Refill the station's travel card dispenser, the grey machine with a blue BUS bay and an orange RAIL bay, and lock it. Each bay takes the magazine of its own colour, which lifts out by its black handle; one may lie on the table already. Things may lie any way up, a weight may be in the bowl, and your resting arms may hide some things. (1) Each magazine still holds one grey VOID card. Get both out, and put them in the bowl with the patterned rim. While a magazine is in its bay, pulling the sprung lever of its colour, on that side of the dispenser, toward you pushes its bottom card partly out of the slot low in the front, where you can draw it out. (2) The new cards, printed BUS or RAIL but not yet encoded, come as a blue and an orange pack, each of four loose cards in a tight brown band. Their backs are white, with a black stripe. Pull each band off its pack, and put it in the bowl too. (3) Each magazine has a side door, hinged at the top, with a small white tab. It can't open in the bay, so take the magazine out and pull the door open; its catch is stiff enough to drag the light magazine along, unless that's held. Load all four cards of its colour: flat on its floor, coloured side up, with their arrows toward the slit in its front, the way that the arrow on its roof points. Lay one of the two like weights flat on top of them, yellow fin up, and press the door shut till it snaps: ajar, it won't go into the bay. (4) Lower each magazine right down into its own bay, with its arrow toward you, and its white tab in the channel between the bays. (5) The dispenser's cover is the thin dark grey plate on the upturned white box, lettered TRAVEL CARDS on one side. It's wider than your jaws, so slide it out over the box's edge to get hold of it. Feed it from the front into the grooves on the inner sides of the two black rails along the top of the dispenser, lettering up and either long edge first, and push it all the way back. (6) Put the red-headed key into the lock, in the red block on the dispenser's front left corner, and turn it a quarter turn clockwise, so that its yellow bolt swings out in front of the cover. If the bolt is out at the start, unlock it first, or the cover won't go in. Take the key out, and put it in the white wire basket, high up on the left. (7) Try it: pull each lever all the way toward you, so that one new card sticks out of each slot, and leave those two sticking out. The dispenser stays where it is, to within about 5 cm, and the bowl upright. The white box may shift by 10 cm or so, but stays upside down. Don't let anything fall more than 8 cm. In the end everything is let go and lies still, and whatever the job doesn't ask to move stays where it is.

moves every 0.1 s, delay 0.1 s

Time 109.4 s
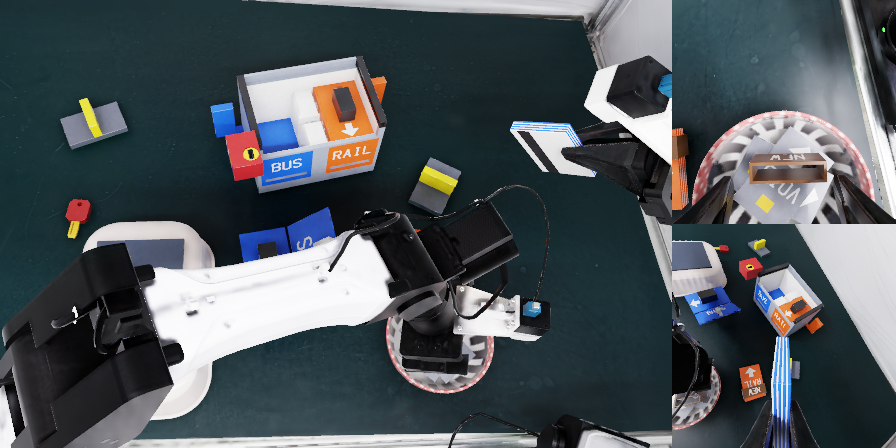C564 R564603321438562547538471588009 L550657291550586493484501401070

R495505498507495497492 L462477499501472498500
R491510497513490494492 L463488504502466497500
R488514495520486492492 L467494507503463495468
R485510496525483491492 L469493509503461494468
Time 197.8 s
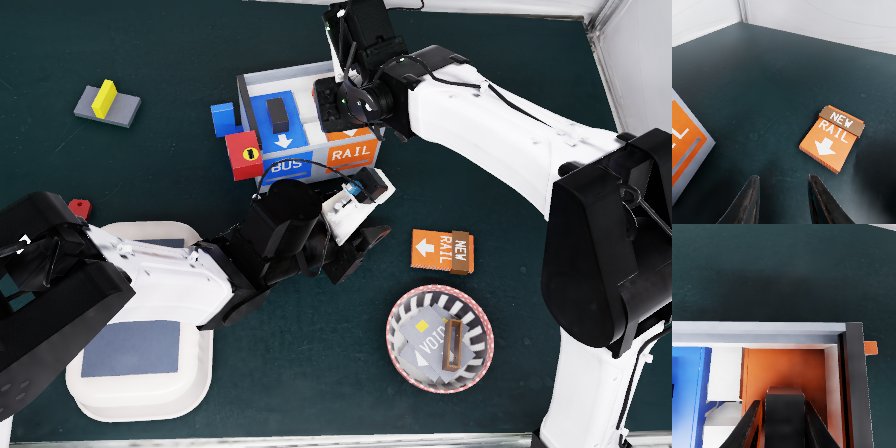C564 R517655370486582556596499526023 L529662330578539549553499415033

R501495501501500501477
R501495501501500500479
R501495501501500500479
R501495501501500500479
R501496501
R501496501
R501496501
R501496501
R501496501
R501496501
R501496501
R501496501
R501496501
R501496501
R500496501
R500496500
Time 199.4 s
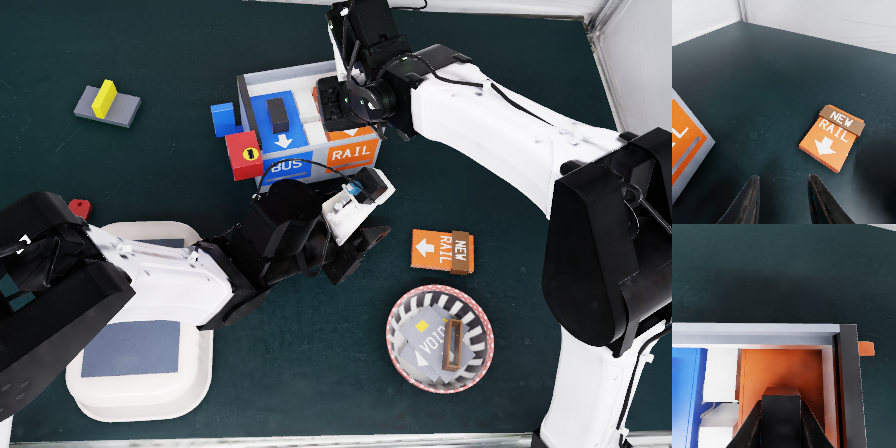C564 R517655370485582556596499527022 L529662330578539549553499415033

R500496500
R500496500
R500497500
R500497500
R500496500
R500497500
R500497500
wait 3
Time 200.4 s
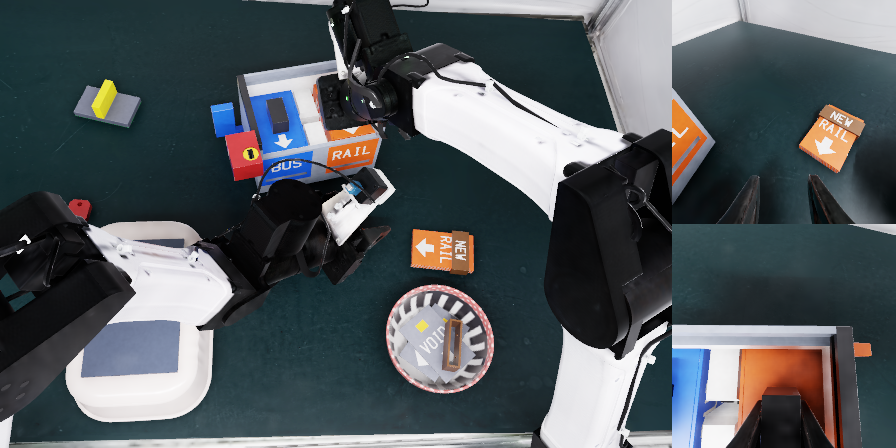C564 R517654370485581556596499527022 L529662330578539549553499415033

hold
R500495500
R500489500
R500483500 L505498510
R500478500 L511496519
R500476500 L517502526
R500476500 L521509528
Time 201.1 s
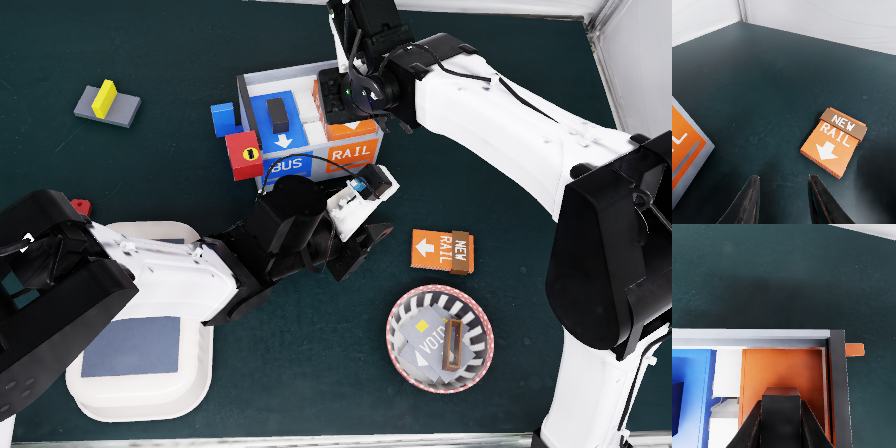C564 R517649370485581556596499526022 L533661334578538549553499416033

R500478500 L517523526
R500479500 L515531523
R500478500 L512527517
R500478499 L510520514
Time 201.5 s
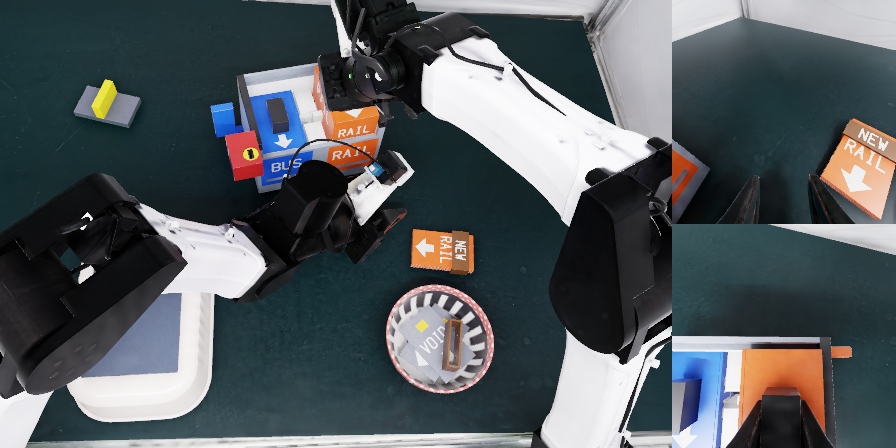C564 R517644371485582556596499526022 L536671340577541549554498416033

R500477499 L507507510
R500477499 L506497509502501498500
R500478499 L504493507503501498500
R500478498 L504492507503501498500
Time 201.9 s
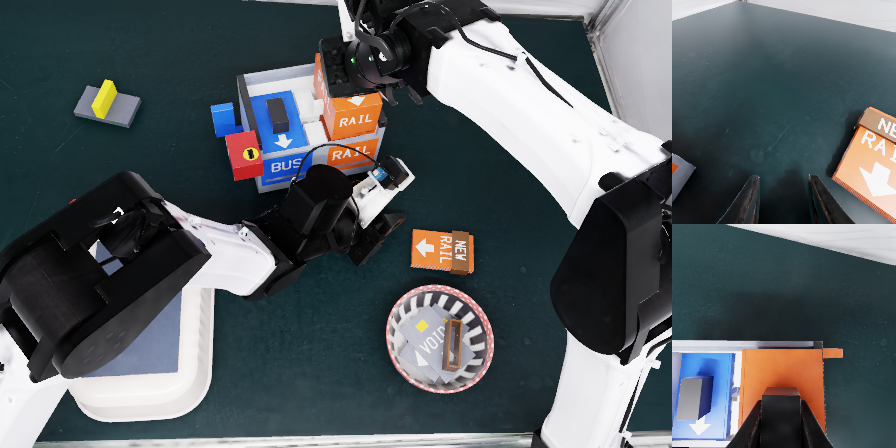C564 R517637371485581556596499526022 L537674341577542548554498416033

R501479497 L503493506502501498500
R501479496 L503493506502501498500
R501479496 L503495506
R501479496 L502498503
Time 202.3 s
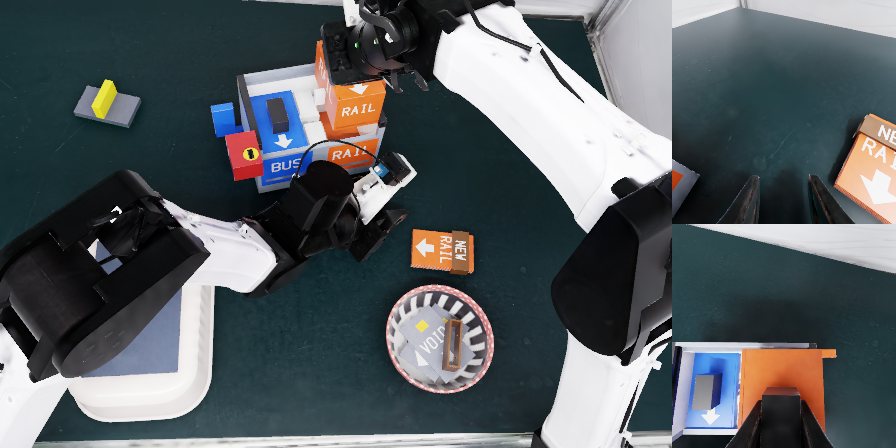C564 R517632370485581556596499526022 L538672342578541548553499415033

R502479496
R503480496
R510485497500499498490
R515488499501498496490
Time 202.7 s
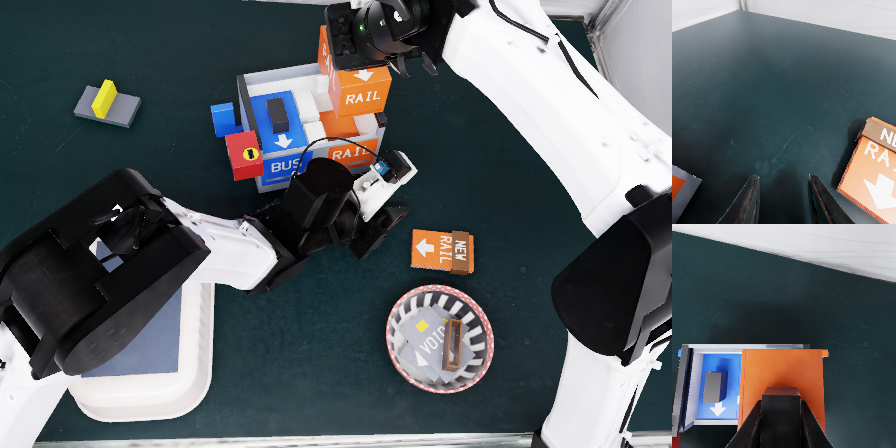C564 R518625370485581557597499526022 L538673342578540548553499415033

R521491501501497494490
R524493504501497493490
R526494505502497492490
R525495504502496492490
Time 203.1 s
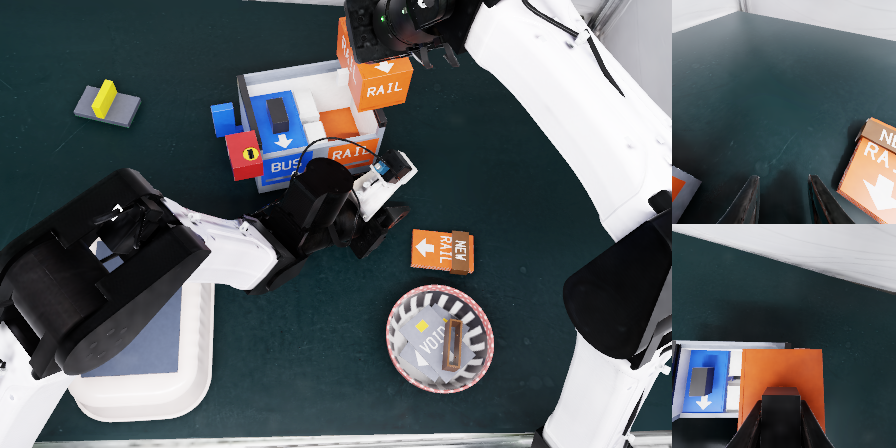C564 R526622371490580558596492527022 L538672342578540548553499415033

R531497503503494491490
R538503502502493490490
R536508502502493491490
R532516502502492493490
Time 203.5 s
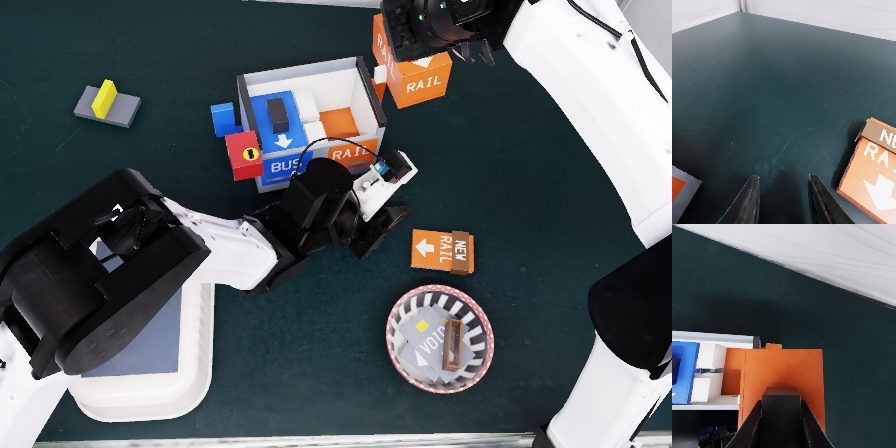C564 R538621371495580560594483530022 L538672342578540548553499415033

R527522500502490496490
R522529495500488500490
R518531494500488503490
R507523497501489505490
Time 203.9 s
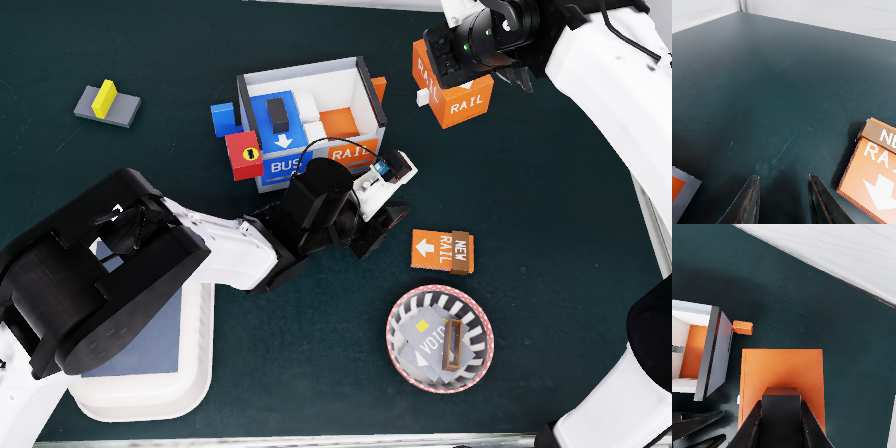C564 R551630368497582558591478535022 L538672342578540548553499415033

R500525495501489507490
R498528492501489510490
R497526491500490509490
R498529489499491510490
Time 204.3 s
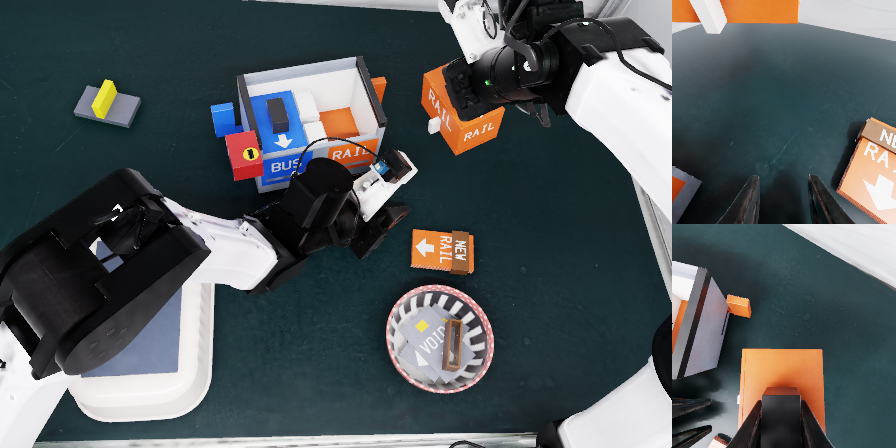C564 R555639363490583555589484542022 L538672342578540548553499415033

R495529489500491511490
R492523491501492510490
R492524489500492510490
R491521492501492511490
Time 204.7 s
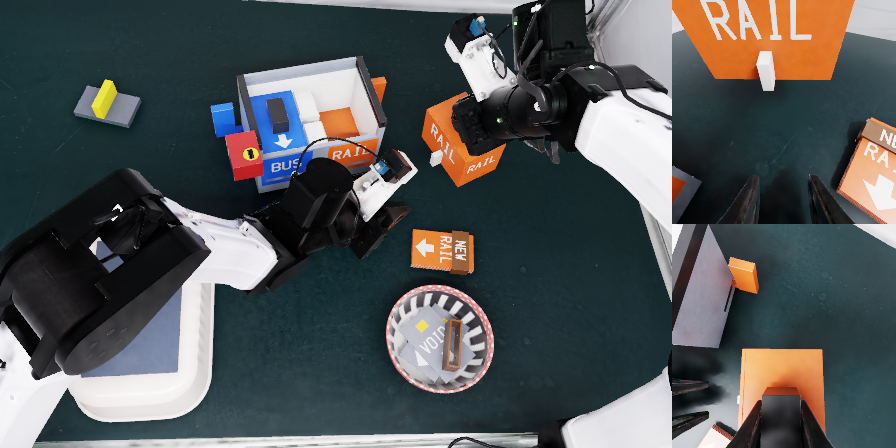C564 R556647358483584552588490546022 L538672342578540548553499415033

R492523489501492511490
R492518492500494509490
R490516496501494508490
R489513499502495507490
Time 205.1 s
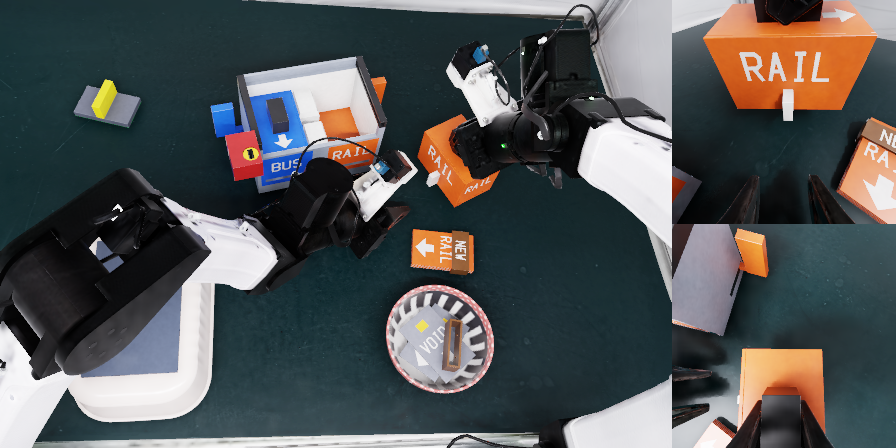C564 R557653355477583550587495549022 L538672342578540548553499415033

R491515499501495506490
R492513498500496505490
R493512500501496505490
R493514500500497505490
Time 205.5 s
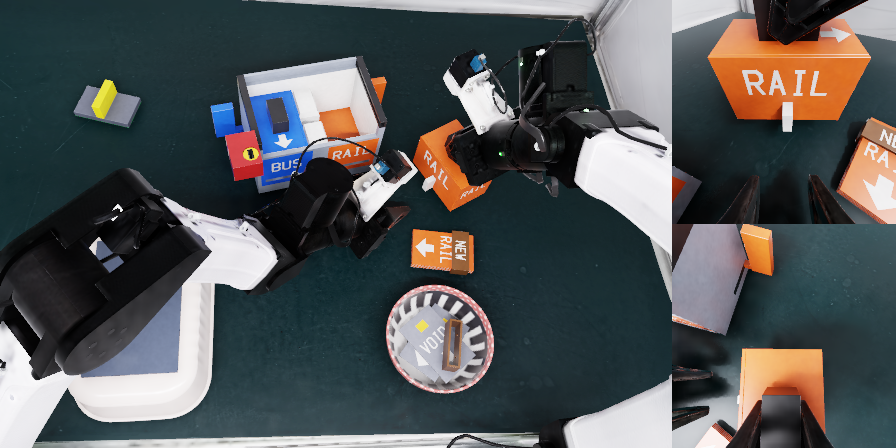C564 R556655355475582551587496550022 L538672342578540548553499415033

R493516499499497505490
R493517499499497504490
R492518499499497504490
R493518499498497504490
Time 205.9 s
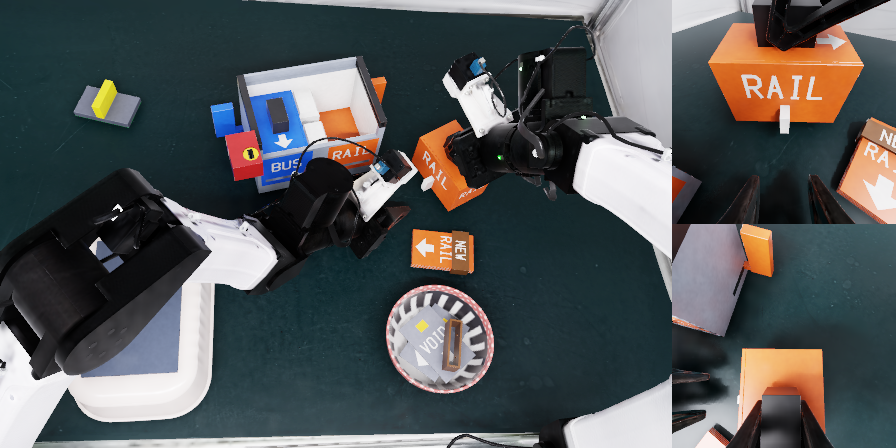C564 R556657355474581552586495550022 L538672342578540548553499415033

R493516499498497504490
R493515499497497504490
R493515498497497504490
R493516497497497504490
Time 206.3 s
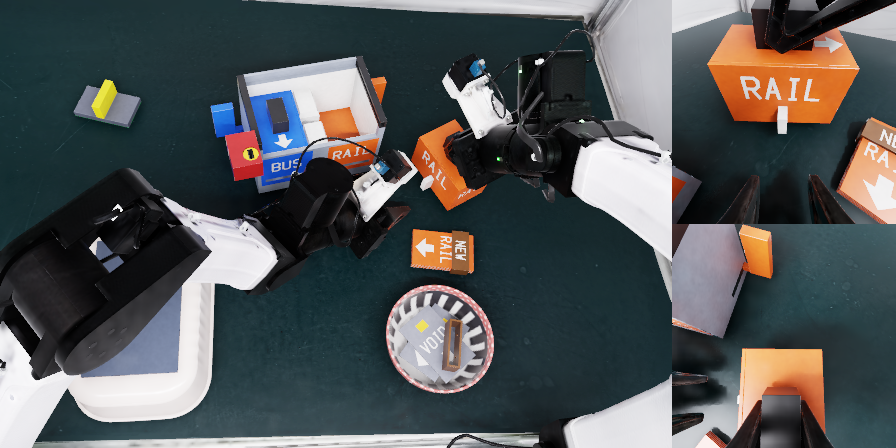C564 R556657355474581553586495550022 L538672342578540548553499415033

R493516497496497504490
R494515497496498503490
R496510498497498502490
R498503499
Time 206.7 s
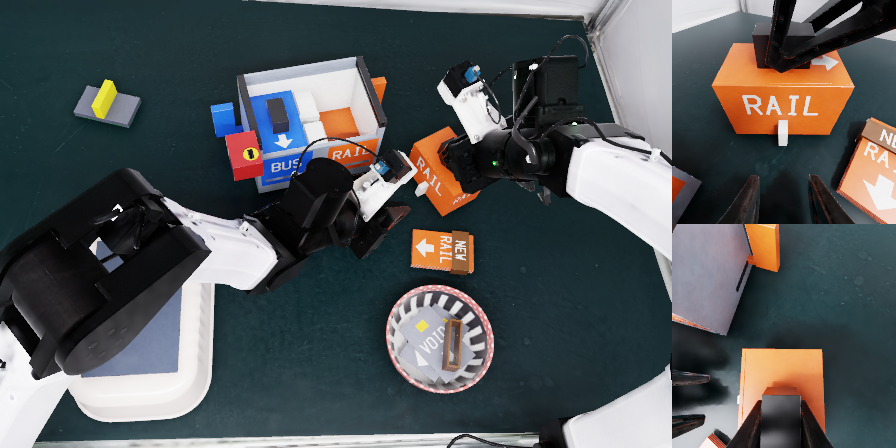C564 R555661354471582550586499552022 L538672342578540548553499415033

hold
hold
hold
hold
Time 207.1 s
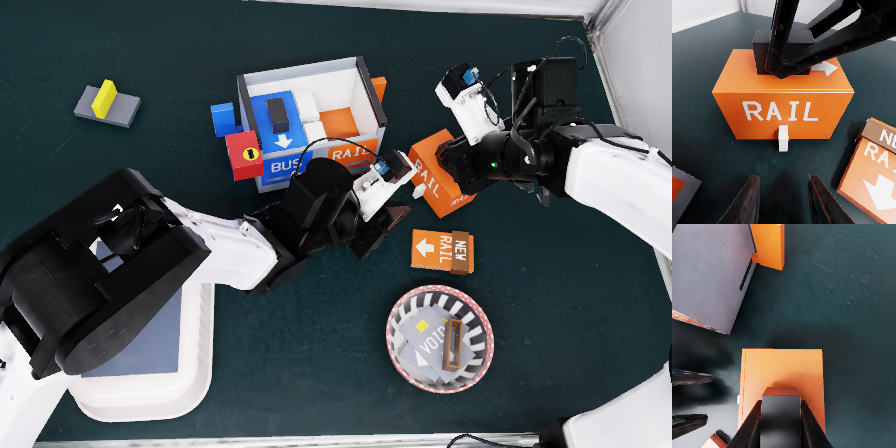C564 R554661354470581549585500553022 L538673342578540548553499415033

L507501502
L514502504501500500500
L514502505
L515502507
L515502505
L516501505
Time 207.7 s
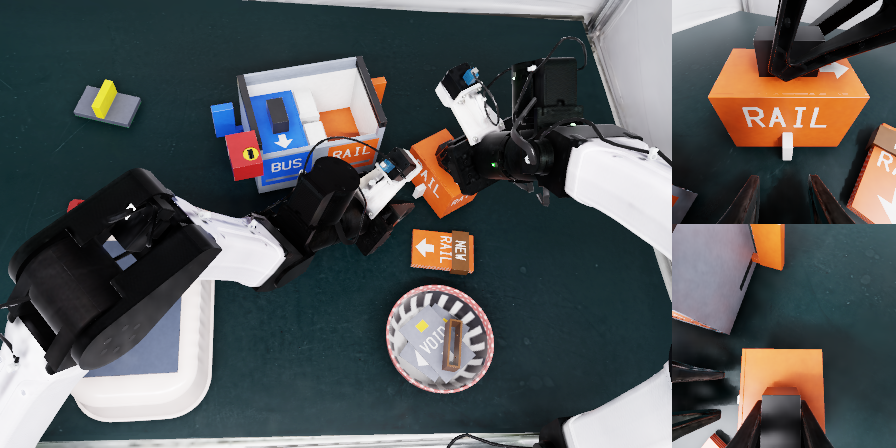C564 R554661354470581549585500553022 L541674345578539549554500416033

L513502503
L511502503
L511502503
L511502504
